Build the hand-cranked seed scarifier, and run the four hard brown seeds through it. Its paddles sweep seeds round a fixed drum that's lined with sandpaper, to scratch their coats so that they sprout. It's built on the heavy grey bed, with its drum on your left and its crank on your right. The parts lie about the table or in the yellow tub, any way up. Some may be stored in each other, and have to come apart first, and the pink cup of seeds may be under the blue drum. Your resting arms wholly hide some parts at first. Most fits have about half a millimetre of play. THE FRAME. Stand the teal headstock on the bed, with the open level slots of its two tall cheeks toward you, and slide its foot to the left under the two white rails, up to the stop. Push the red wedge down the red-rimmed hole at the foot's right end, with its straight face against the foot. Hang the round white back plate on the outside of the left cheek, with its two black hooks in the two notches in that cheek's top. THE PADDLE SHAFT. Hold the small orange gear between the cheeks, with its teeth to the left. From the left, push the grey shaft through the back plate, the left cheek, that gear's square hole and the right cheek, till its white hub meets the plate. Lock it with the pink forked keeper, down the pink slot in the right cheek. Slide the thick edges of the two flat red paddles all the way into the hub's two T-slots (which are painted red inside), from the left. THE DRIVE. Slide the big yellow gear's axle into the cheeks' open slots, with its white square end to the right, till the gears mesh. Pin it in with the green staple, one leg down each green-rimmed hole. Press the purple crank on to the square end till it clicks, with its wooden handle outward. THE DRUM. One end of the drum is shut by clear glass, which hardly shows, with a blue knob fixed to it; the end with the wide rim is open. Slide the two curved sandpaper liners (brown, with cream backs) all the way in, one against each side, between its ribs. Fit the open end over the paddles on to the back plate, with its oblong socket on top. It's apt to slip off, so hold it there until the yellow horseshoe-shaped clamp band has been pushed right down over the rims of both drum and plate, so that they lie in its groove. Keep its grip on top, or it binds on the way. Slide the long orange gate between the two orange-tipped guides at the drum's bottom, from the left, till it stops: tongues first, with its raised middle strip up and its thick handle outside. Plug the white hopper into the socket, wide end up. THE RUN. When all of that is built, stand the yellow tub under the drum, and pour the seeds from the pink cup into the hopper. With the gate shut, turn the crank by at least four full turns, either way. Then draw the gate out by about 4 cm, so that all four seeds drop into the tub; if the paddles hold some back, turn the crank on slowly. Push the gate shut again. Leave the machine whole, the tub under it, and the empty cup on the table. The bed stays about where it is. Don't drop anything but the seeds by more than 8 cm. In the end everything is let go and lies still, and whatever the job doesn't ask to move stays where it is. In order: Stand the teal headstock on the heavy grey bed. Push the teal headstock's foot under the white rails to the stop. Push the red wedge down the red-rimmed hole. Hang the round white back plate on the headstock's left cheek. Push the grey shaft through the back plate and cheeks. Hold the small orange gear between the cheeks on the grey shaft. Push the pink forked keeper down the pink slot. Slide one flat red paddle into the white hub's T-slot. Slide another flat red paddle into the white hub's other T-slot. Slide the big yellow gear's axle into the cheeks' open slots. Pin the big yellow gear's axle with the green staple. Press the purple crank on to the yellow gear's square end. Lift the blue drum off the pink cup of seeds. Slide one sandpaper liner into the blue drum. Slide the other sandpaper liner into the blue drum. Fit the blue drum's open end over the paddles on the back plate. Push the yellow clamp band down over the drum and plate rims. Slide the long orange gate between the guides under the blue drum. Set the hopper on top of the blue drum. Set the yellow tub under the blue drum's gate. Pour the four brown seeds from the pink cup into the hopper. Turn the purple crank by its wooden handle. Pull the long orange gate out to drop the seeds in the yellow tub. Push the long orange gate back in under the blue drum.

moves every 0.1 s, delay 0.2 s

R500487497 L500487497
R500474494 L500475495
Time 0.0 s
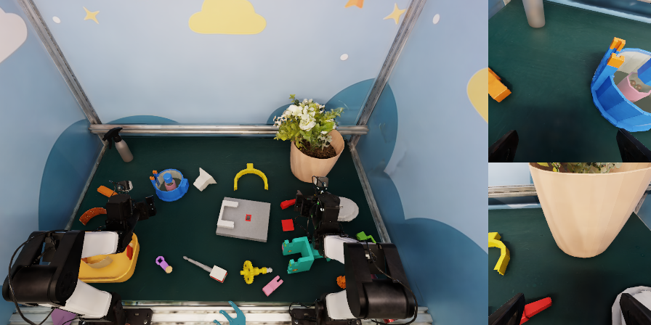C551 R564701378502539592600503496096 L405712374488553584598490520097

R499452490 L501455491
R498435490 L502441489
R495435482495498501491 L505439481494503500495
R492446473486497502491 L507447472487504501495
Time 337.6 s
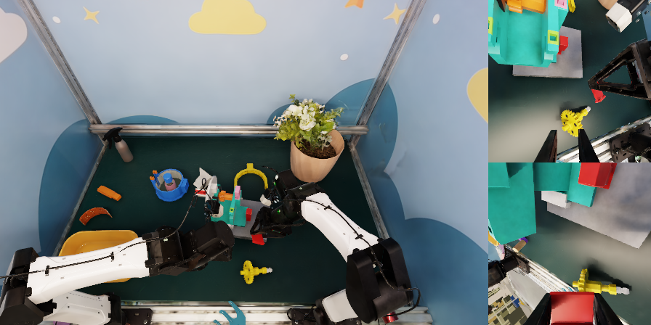C551 R512694334441580493580559500042 L492680322540576552591461487022

R486479498491511509490 L509484499501485481500
R488479499493510508490 L507486499501487483500
R488480499494509508490 L507487498501489485500
R488479500495508508490 L507488497501490486500
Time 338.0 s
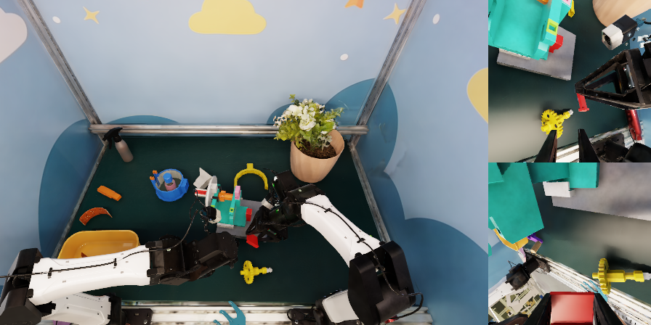C551 R509691332435576490576562478042 L495680320543571556585447501022

R489480500496507508490 L506487498501491486500
R489480500496507507490 L506490497501491487500
R490482500497505507490 L504491498501492488500
R492483501500503506490 L503489499502494491500
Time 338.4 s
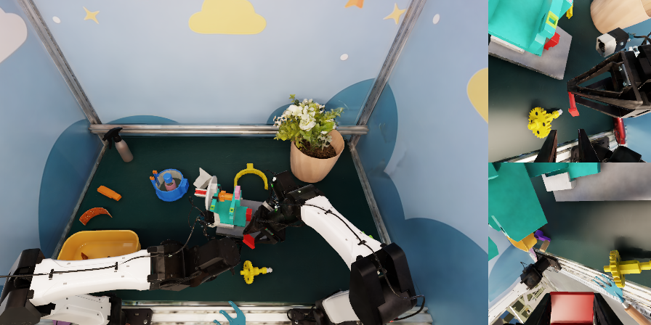C551 R506689330432573488571561466042 L498679319546568558579439509022

R495485503502502505490 L502490501502496493500
R496486504503501505490 L501490501503497494500
R496487504504500505490 L500490501503498495500
R496487504505500505490 L500491501503498496500
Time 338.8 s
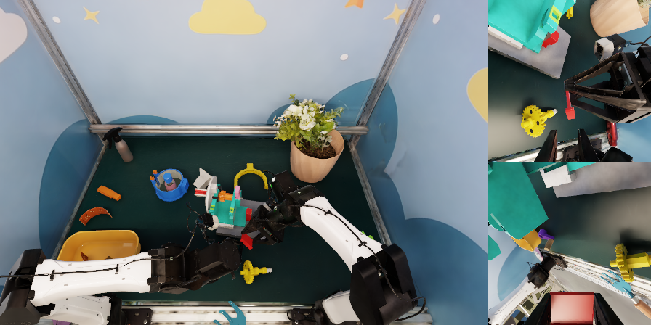C551 R505688329431571487569560460042 L499679318547566559575435513022

R497488504505500504490 L499491501503498497500
R498491504504500503490 L500492500502499497500
R499496503 L500495500
R499498503
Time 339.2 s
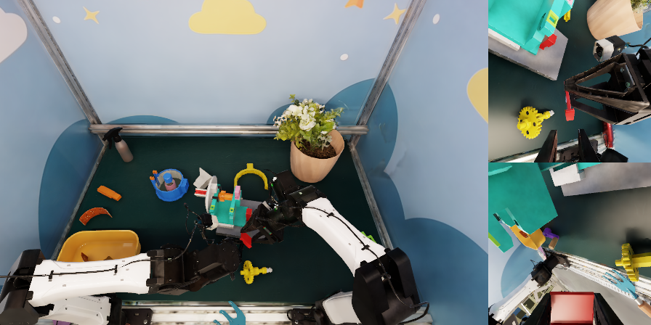C551 R504686330428569489567563462042 L499678318548563561573433513022

R500499503
R500499502 L499502500
hold
hold
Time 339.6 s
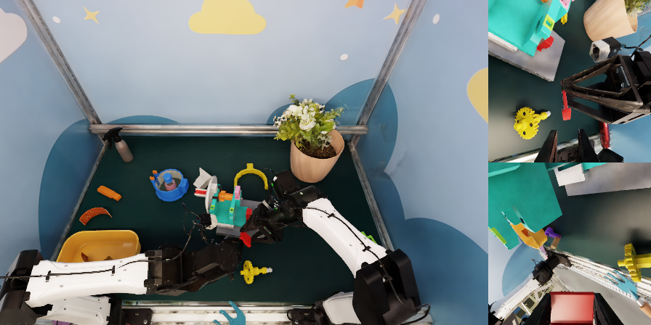C551 R504685330428568490566565462042 L499676318548562562572431513022

hold
hold
hold
hold
hold
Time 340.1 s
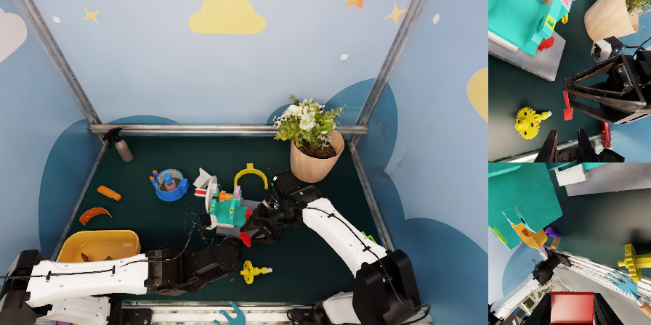C551 R504685330428568490566565462042 L499677318548562562572432513022

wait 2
L505505506498499501500
L508510512497497502500
L509510511497497502500
L512511513497497502500
L513507511497498500500
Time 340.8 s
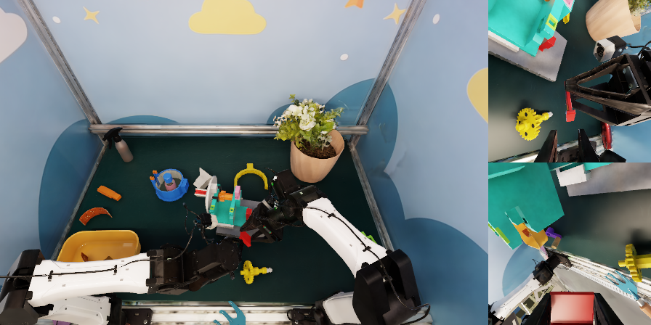C551 R504685330428568490566565463042 L499677319548563562572432513022

L514505512497498499500
L513504511497498499500
L511503509
L509504510
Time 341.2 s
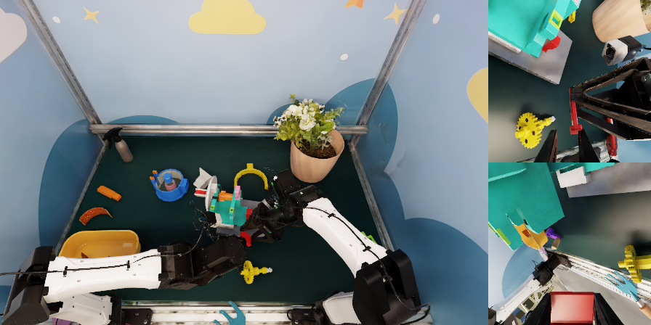C551 R504685331428569491566565463042 L501681322544566561574435516022

R499500497 L510505510
R498499497 L511506512
R499500498 L511507511
L509504508
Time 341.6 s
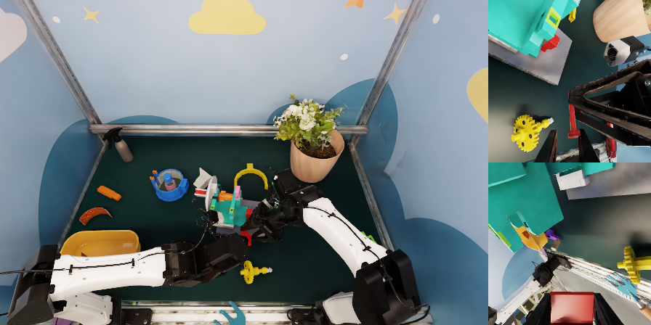C551 R504685331428569491566565462042 L502683323544566560574435518022

L507502506
L506501505
L506501504
L506501504
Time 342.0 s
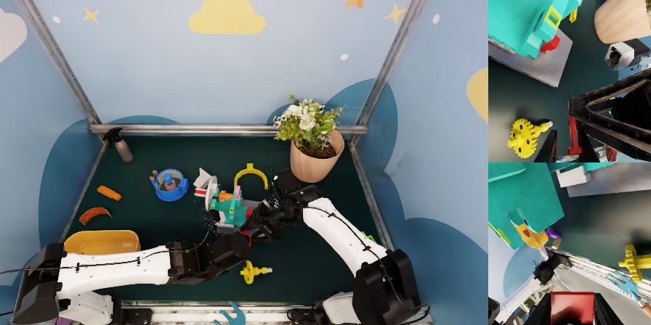C551 R504685330427568490566565462042 L503684325544567560574435518022

L506501504
L505500504
L504498502
L502498501
hold
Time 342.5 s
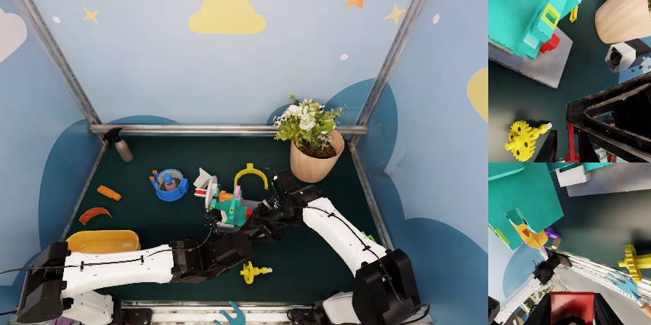C551 R504685330427568490566565462042 L504684326543567560574435519022

hold
hold
L500501500500500500477
L500500500500500500477
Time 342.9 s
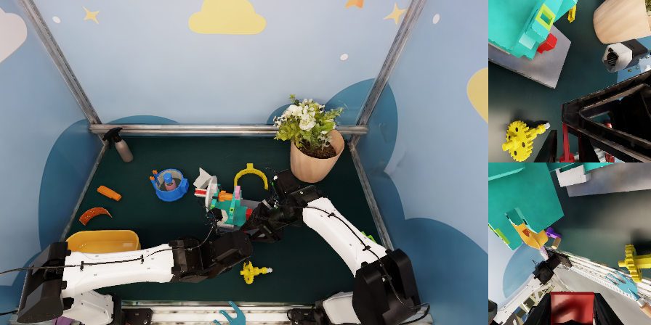C551 R504685330427568490566565462042 L505684326544567560573435519022

L500500500500500500491
L500501500500500500491
L500500500500500500491
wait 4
L500500500500500500516
L500500500500500500516
L500500500500500500513
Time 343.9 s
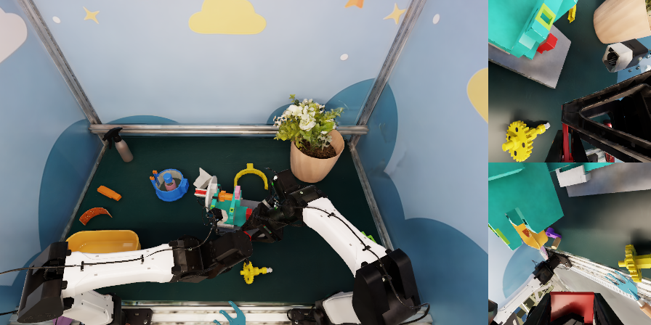C551 R504685330428568490566565462042 L505684326544567560573435519010

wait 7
L496495494
L493490488
L489484483
L485477480
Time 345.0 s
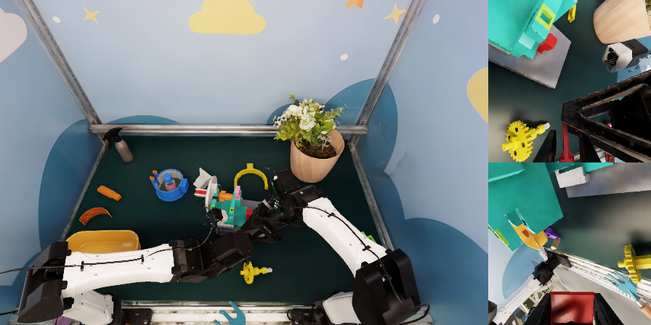C551 R504685330428569490566565462042 L505684326544567560573435519023

L484472481
L483473483
L485482490
L487490494
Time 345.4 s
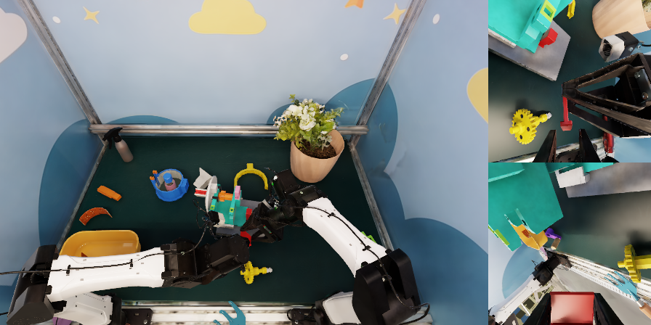C551 R504685330428569490566565462042 L503679320545567559574435518023

L490494498
L492494498
L494493498
L494493498
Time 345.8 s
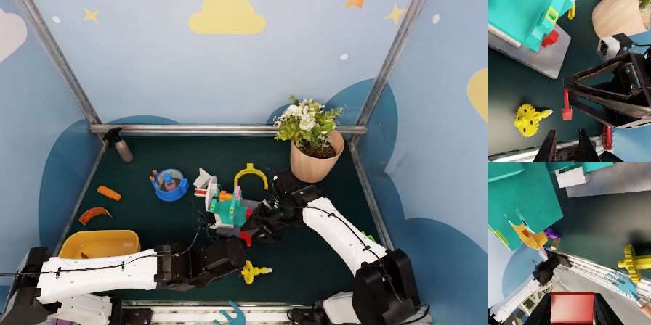C551 R504685330428569490566565462042 L501678319544567559574435518023

L495493499
L497494499
L498497500
hold
